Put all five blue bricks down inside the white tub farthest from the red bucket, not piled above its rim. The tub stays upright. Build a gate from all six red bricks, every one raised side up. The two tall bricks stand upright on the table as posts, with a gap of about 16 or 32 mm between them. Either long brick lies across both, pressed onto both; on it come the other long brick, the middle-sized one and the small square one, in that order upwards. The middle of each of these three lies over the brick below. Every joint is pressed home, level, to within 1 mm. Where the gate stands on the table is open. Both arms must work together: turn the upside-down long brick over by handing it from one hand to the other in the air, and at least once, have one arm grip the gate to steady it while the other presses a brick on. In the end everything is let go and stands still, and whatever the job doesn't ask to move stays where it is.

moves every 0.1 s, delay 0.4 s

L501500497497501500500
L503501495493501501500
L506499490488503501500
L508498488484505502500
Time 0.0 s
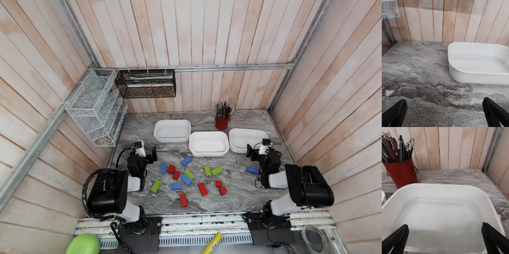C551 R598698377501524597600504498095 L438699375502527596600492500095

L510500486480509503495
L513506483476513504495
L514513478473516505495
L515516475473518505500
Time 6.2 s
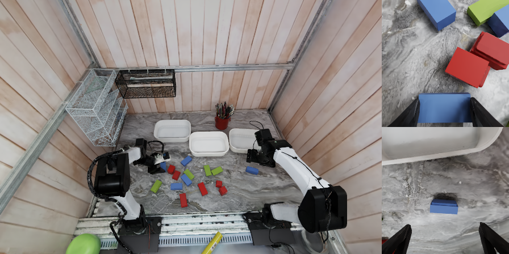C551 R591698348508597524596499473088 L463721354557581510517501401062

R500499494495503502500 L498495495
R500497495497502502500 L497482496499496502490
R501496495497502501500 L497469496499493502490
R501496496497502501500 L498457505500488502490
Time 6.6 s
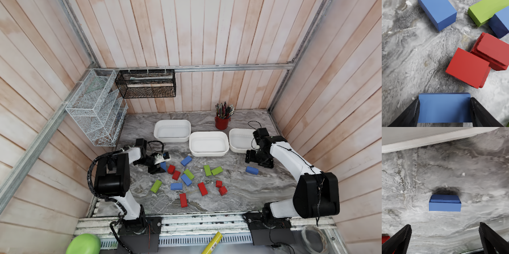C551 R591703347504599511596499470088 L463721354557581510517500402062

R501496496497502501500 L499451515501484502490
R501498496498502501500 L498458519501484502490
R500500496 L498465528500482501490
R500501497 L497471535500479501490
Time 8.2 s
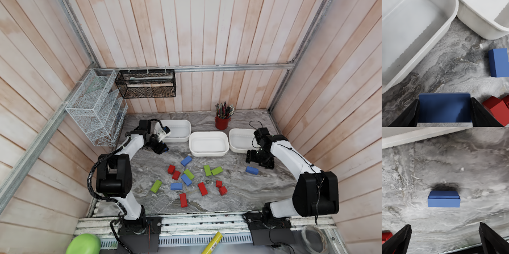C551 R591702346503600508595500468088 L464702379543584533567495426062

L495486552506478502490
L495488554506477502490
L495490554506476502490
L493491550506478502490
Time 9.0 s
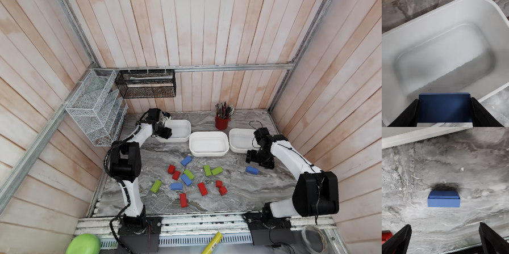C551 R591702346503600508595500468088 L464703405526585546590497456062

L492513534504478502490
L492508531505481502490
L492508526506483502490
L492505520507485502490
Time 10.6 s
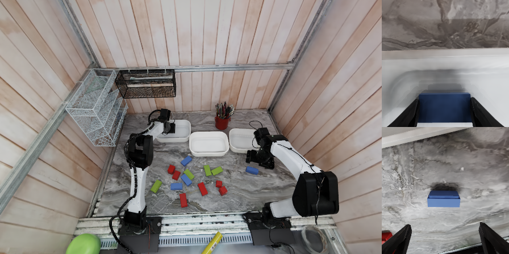C551 R591702346503600508595500468088 L464720424503585552600498498062

L495504506503498503514
L494504506502498503513
L494504506502498503512
L494502506503498503500
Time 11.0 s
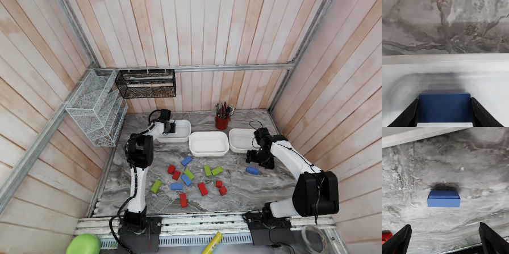C551 R591702346503600508595500468088 L464720424503584554600498498062

L495498507503498502500
L496495507504498501500
L498495505503499501500
L499496504
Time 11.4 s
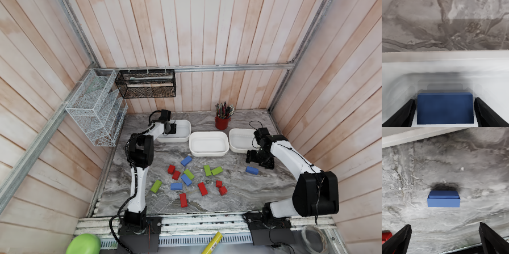C551 R591702346503600508595500468088 L463722424502585553600499499074

L499498501
hold
hold
hold
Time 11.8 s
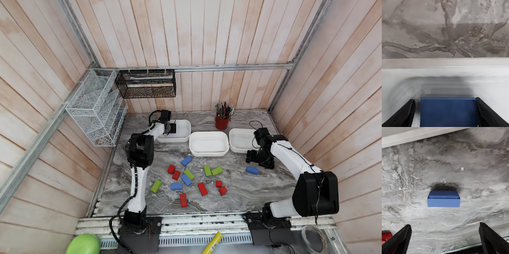C551 R591702346503600508595500468088 L462721426500583555600501500074

hold
R500507499
R499514499
R499524499500501500500
R498526502
R498520505
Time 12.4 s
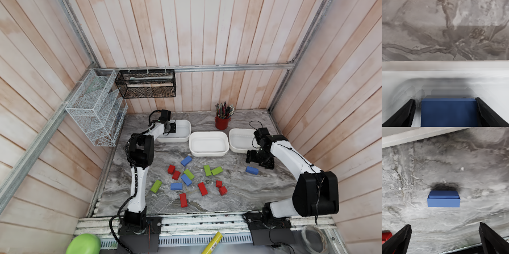C551 R591702346503600508595500468088 L462721426499583556600501500074

R498516508503501500500
R498512509503501500500
R498511507
R498510505
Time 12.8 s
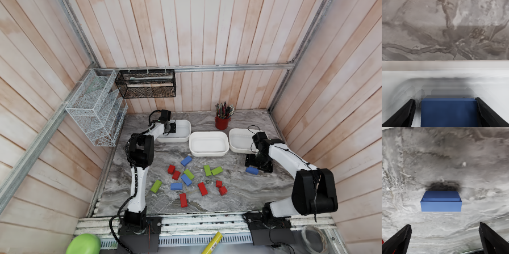C551 R591709343503600505595499468088 L462721426499583556600501500074

R499509504
R499507504
R499507504
R499508504
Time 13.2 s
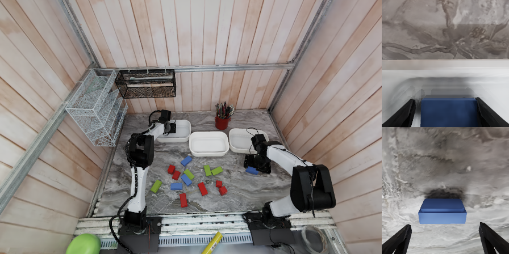C551 R591714345503600506595499468088 L462721426499583556600501500074

R499506503
R499505503
R499503504
R499503502501500500492
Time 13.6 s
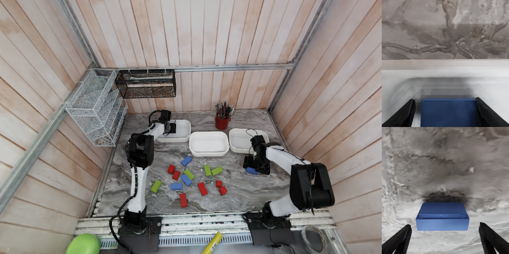C551 R591717345503600505595499467088 L462721426499583556600501500074

R499502501501500500492
hold
R499500502
R499499502
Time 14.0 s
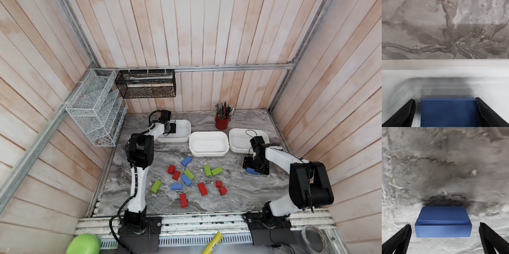C551 R591719345503600506595499467088 L462721426499583556600501500074

R499499502
R499499501501501500492
R499499501501501500492
R500499501500501500495
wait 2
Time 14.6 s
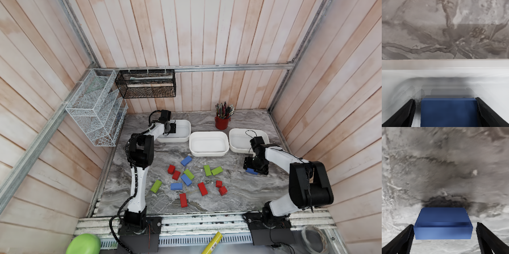C551 R591719345503600506595499467078 L462721426499583556600501500074

hold
R500499501501500500460
R500499502501500500460
R500499501501500500460
R500499501500500500460
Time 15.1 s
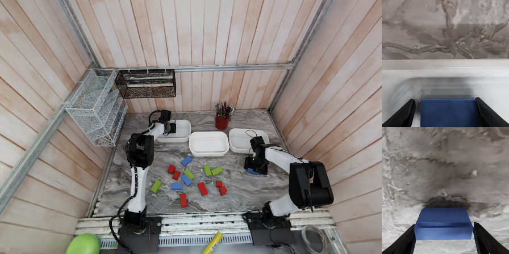C551 R591719345503600507594500467072 L462721426499583556600501500074

R500499501500500500460
hold
hold
hold
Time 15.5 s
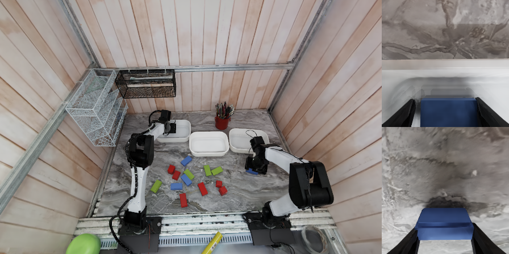C551 R591719345503600507594500466063 L462721426499583556600501500074

hold
hold
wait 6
R500496500 L500494500
R500491500500499500490 L500489500
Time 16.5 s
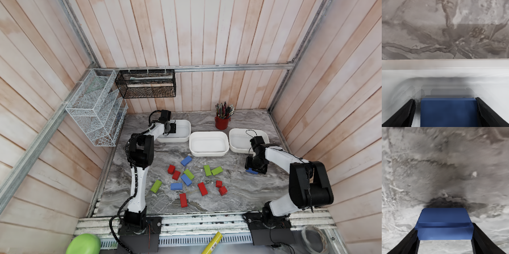C551 R590719346503600507594500466063 L462721426499583556600501500074

R495480501500497500490 L500476501499497500500
R491471500499495500490 L500463502499494499500
R478471503499492500490 L501452499498489499500
R468475504499490500490 L502449492497486499500
R466483501498491499490 L501457485496485500500
R465491501497492499490 L501468475494483500496
R465497503496493499490 L499477469493482501500
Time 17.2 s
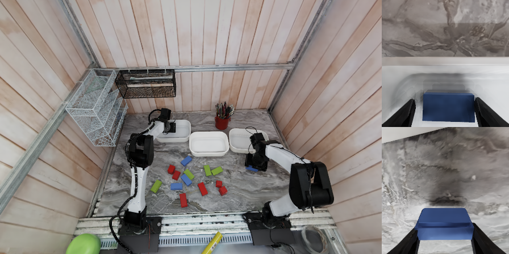C551 R589713349503600509595500468063 L462717425499585553600500502074

R462499506496493498490 L499481465492481501500
R474499504497495498490 L498484475495485501500
R474500505498495498490 L498486473496484500500
R472502505498495498490 L498488470496482500500
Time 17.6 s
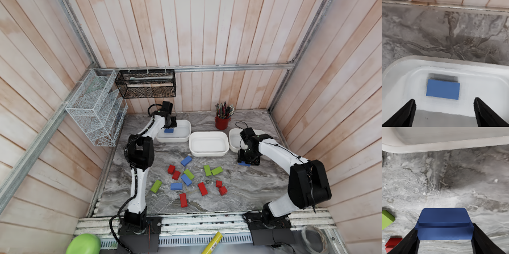C551 R577707352501599511598501480063 L464705421494587549599499514072

R465503508498493498490 L499490464495481500500
R464507508499492498490 L501494457493479500495
R467510507499493498490 L501498453492478499495
R475510506499494498490 L498501458493480500500
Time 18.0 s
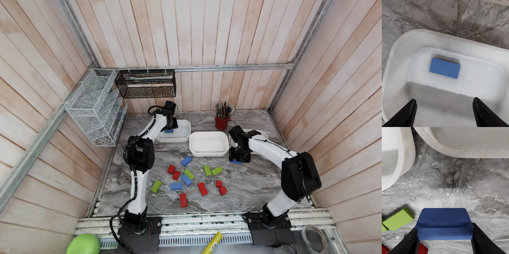C551 R567706355500600509599501487063 L466701414489590543597499525071

R482513505500495499490 L498502457493479499500
R488516504500496499490 L498501456494478499500
R492515503500496499490 L498501460494480499500
R494516501500496499490 L500500458494479499500
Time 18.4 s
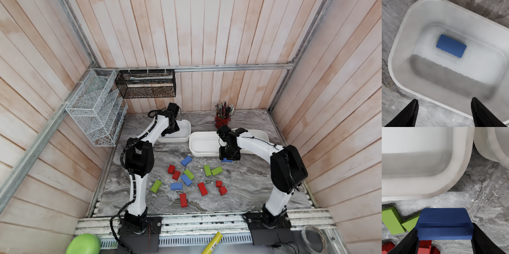C551 R554708358500600508600501496063 L468698402486592536591499541067

R496515500500497499490 L501500457494478498500
R498513499500497499490 L500502459494480498500
R500515496499497498490 L502502456494480497500
R502516494498497498490 L503503454493479496500
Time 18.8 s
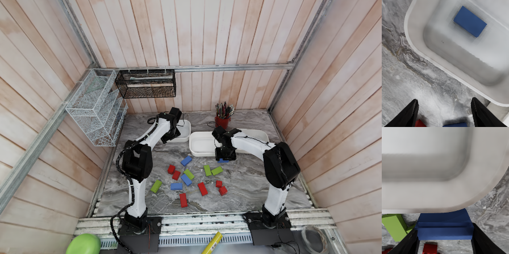C551 R549712360500600507600500500063 L469699388483595526582499558067

R503516493498497498490 L503503458494481497500
R503515493498497498490 L504505457493480496500
R502514493498497498490 L504507455493479496500
R502513493498497498490 L502507460494482497500
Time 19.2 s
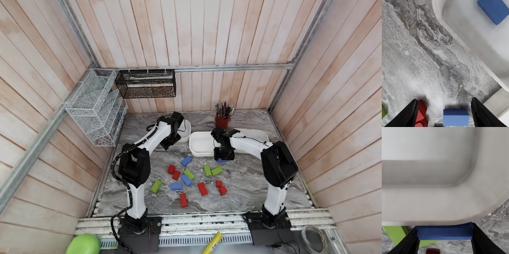C551 R548714361499600509600501500063 L471698377483597519570498571067

R503512493498497497490 L502508463494483497500
R503512492498497497490 L502509468495484497500
R503511492498497497490 L501510472495486497500
R503511492498497497490 L502511477496488498500
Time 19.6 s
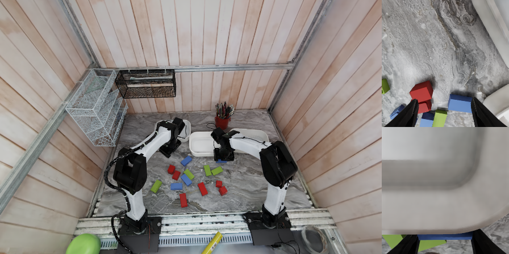C551 R548716361499600509600501500063 L473699364485598512557498582067

R504510492498497497490 L502510482497489498500
R504509492498497497490 L502510485497491498500
R504509492497497497490 L501508489497493499500
R504509492497497497490 L500507492498494500500
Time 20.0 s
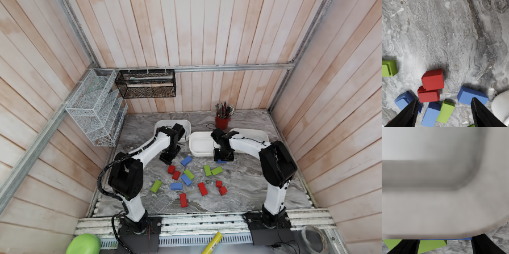C551 R548717361498600509600502500063 L474701355488599507545499589067

R503508494498498497490 L500508492498495500500
R503505495 L499510491497495500500
R502502498 L499509492497495500500
R501500500 L499509493497495500500
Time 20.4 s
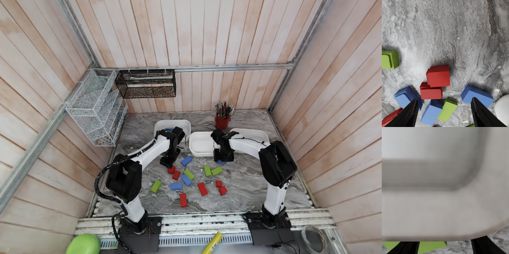C551 R548718361499600509600501501063 L474703351491599505538499592066

L498509494497495501500
L498507495498496501500
L498505495498497502500
L497504495497498502500
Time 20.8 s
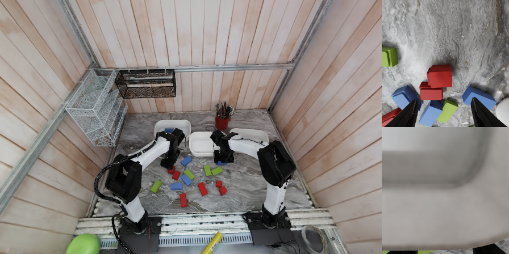C551 R548719360500600507600500502063 L475705350492600505535498594066

L497503495497499502500
L497503495497499502500
L497503495497499502500
L497503495497499502500
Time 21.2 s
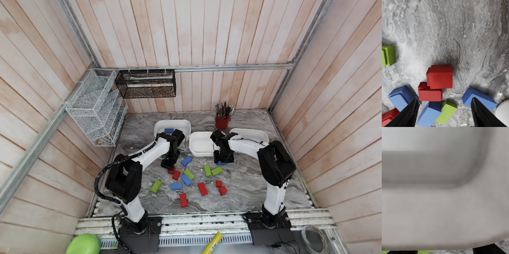C551 R548719360500600508600499503063 L475707350493600505532498595066

L497503495497499502500
L498503496497500502500
L498503497
L499503498
L500502499
L500502500
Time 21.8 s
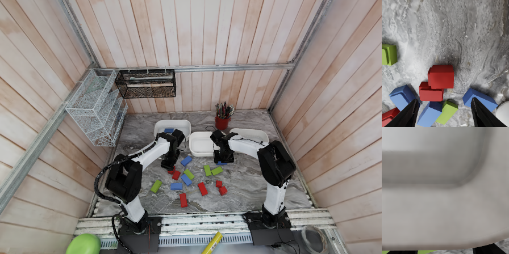C551 R548719360500600508600499503063 L475707350493600504531499595066

hold
hold
hold
L500499502
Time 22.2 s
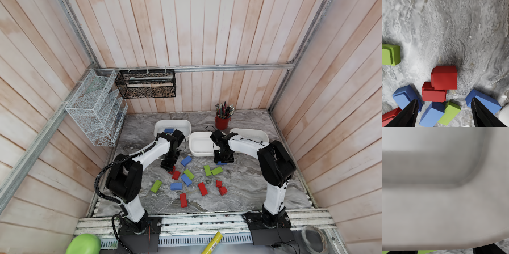C551 R548719360500600508600499503063 L474707349492600502531501595066

L500499502
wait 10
R501500500500500500515 L499506500
R501500500500500500515 L499511500
R501500500500500500514 L498519499501499500500
L496526497
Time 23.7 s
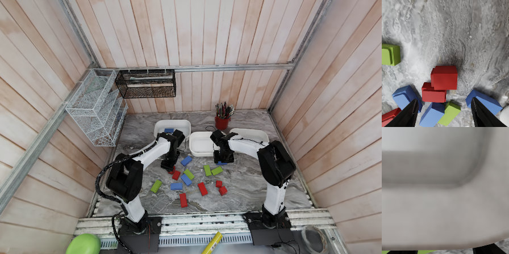C551 R548719360500600508600499503063 L474707349492600502532501595066

R499494501 L496527496
R498489501 L497523499
R498480500 L498519501
R498470500 L498517501
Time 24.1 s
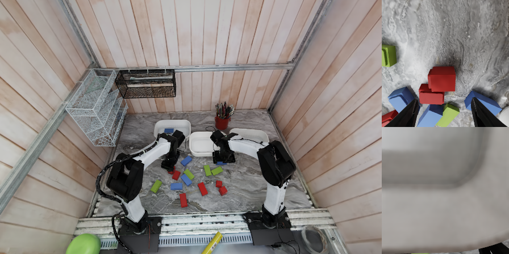C551 R549719359501600508600498503076 L474710349492600502532500595066

R497460501 L497515499
R497455501502500503500 L497513498
R497461500502500503500 L496510498
R497465499 L496507498500500500493
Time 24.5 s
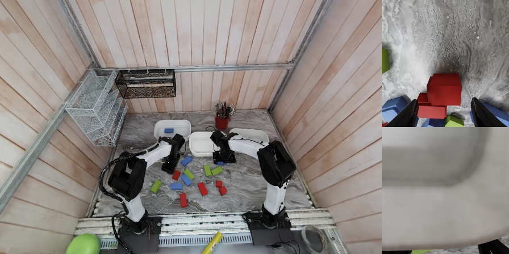C551 R549719359502600506600497503076 L474716349492600502532500595066

R498471497 L496506497499500500493
R498472498 L495506496
R497475499 L495506496
R496475499502500503500 L496505496499499501491
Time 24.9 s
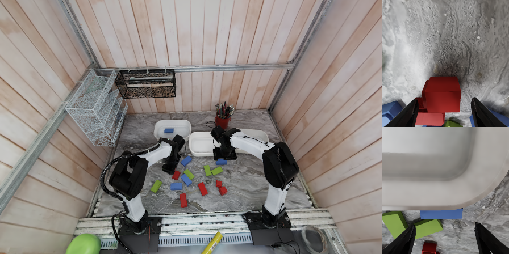C551 R549710359502600508600498503076 L475718349492600503532499595065

R496476500502500503500 L498502498499500500491
R496475500502500503500 L500501499500500500495
R496474501502501503500
R496477501502501503500
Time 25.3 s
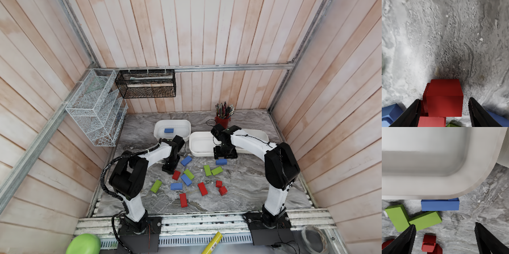C551 R549706359503600506600497503076 L474719349492600503532500595058

R496479500502501503500 L500500500500500500460
R497480499502500503500 L500500500500500500460
R496482500503500503500 L500500500500500500460
R496482501503501504500 L500500500500500500460
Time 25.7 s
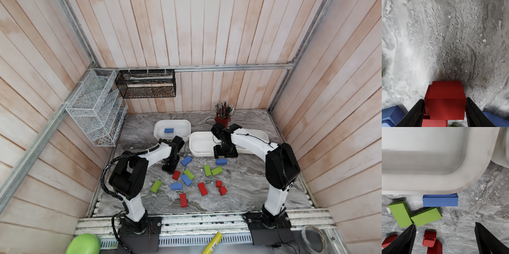C551 R549704359503600506600497503076 L473719348492600502532500595052

R496483502503501504500 L500500500500500500460
R496483502503501504500
R496484502503501504500
R496484502503501504500
